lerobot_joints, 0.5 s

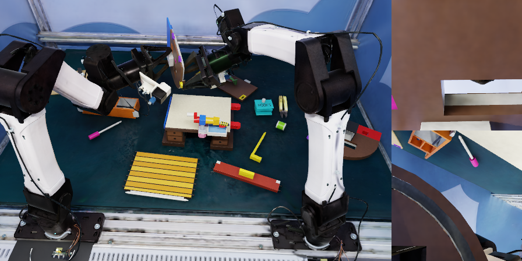R joints 26 114 94 -37 -56 102, 358 24 183, -10 87 -49, -88 -31 -37, 41. L joints -15 102 43 68 41 105, 403 76 221, 53 -84 10, 36 11 -93, 56. Camera -296 -34 686, 67 3 -74, 4 -100 0
{"right_j1.pos": 26.2, "right_j2.pos": 113.9, "right_j3.pos": 94.1, "right_j4.pos": -36.9, "right_j5.pos": -55.6, "right_j6.pos": 101.7, "right_grip.pos": 43, "left_j1.pos": -15.1, "left_j2.pos": 101.6, "left_j3.pos": 43.2, "left_j4.pos": 68.1, "left_j5.pos": 41.3, "left_j6.pos": 105.4, "left_grip.pos": 58}

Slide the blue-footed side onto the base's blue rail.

{"right_j1.pos": 26.2, "right_j2.pos": 113.9, "right_j3.pos": 94.1, "right_j4.pos": -36.9, "right_j5.pos": -55.7, "right_j6.pos": 101.7, "right_grip.pos": 0, "left_j1.pos": -14.9, "left_j2.pos": 102.3, "left_j3.pos": 43.3, "left_j4.pos": 68.8, "left_j5.pos": 41.6, "left_j6.pos": 105.1, "left_grip.pos": 16}
